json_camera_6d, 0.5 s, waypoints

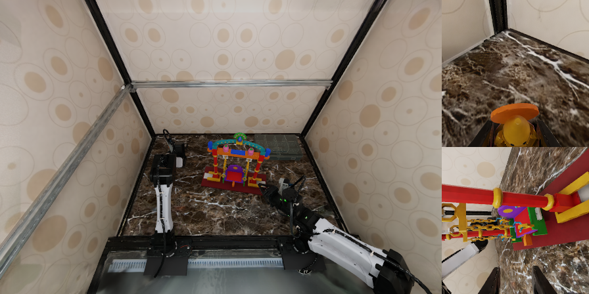R 204 204 805, -51 -35 78, 35 75 56, 29. L -342 22 1131, -55 -27 79, 79 -47 39, 40. Camera 897, 0 -65 -76
{"right": {"position": [0.204, 0.204, 0.805], "rotation": [0.782, -0.567, 0.259, 0.354, 0.746, 0.564], "gripper": 0.029}, "left": {"position": [-0.342, 0.022, 1.131], "rotation": [-0.266, -0.840, -0.473, 0.790, -0.471, 0.392], "gripper": 0.040}}

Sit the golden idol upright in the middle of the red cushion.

{"right": {"position": [0.204, 0.204, 0.805], "rotation": [0.782, -0.567, 0.259, 0.353, 0.745, 0.566], "gripper": 0.030}, "left": {"position": [-0.290, 0.033, 1.041], "rotation": [-0.223, -0.824, -0.521, 0.864, -0.415, 0.285], "gripper": 0.026}}
